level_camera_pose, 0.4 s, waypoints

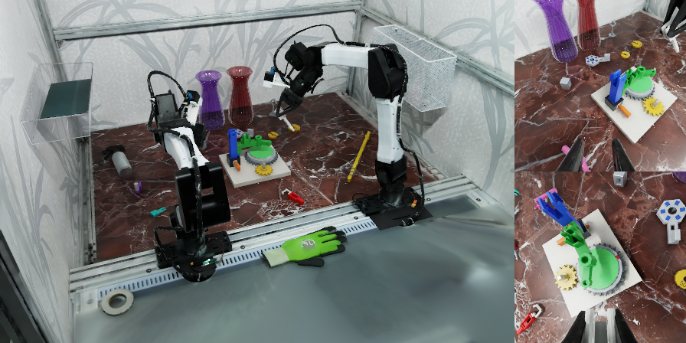R 73 683 1248, -59 80 -11, 14 23 96, 22. L -171 642 1054, 29 47 83, 95 0 -33, 26. Camera 861, 0 60 80, 100 0 0
R518671562441580489514523596022 L457660514529547583595500467026

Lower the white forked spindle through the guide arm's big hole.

R506664559418554480486515598000 L457660513528547583595500468026
